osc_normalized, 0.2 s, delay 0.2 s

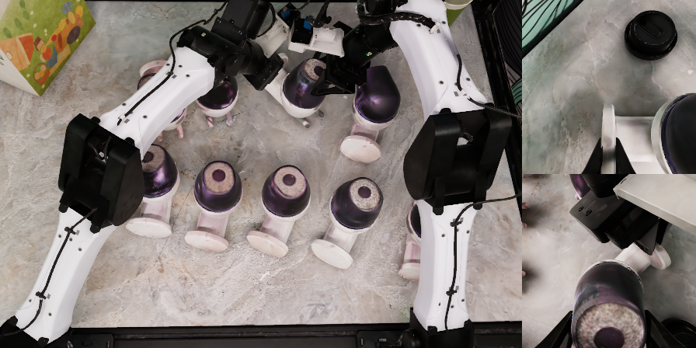R 471 -149 116, 1 53 -85, 100 -7 -3, 64. L 531 -68 70, 44 -47 -77, -77 -63 -6, 12. Camera -1 -21 828, 37 -3 -93, -1 -100 2

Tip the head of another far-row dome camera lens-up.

[0.049, 0.031, 0.082, 0.150, -0.075, -0.022, -0.80, 0.000, 0.000, 0.000, 0.000, 0.000, 0.000, 0.99]
